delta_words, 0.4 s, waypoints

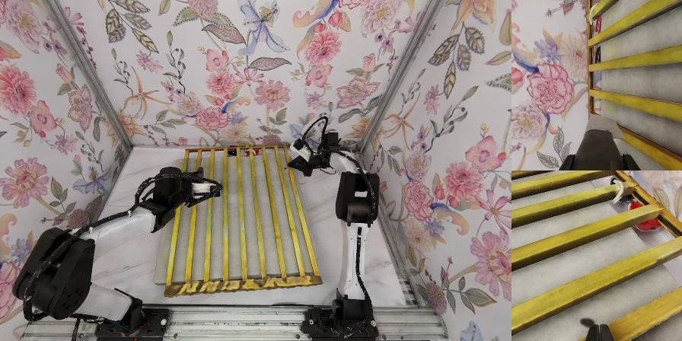R 159 744 683, -81 50 31, 36 0 93, 0. L -189 661 539, 31 41 86, 3 90 -44, 33. Camera 842, 1 75 66, 100 -1 0

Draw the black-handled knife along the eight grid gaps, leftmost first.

R right 2 down 17 near 2 tipnear 2 cw 1 tipright 2 L right 5 up 11 away 3 tipaway 2 cw 1 tipright 1 close 33
